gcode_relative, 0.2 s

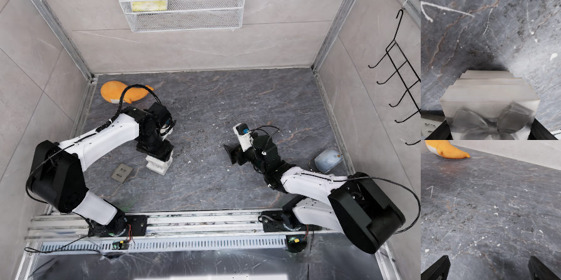R 278 -125 92, 75 50 -43, 55 -83 -1, 84. L 239 165 80, 1 0 -100, -43 -90 0, 73. Camera -122 -36 829, 49 1 -87, -3 -100 -2

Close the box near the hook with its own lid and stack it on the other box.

T1 G91 G1 X0.0 Y0.0 Z0.0 A0.0 B0.0 C0.0 S85.0
T2 G91 G1 X0.3 Y0.3 Z0.1 A0.0 B0.0 C0.0 S70.6
